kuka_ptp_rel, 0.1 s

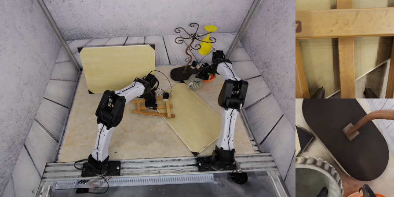R joints -8 142 124 -47 -27 -69, 584 -320 77, 47 37 -80, 84 -46 28, 43. L joints -33 128 98 -48 18 54, 367 -3 37, 1 -38 -93, -100 1 -1, 47. Camera -149 44 891, 56 0 -83, -4 -100 -2

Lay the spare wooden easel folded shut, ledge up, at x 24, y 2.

R: PTP_REL {A1 -0.03, A2 0.03, A3 -0.04, A4 0.08, A5 -0.02, A6 -0.02}
R: GRIP(44.1)
L: PTP_REL {A1 -0.09, A2 0.04, A3 -0.20, A4 0.26, A5 -0.17, A6 -0.20}
L: GRIP(46.1)
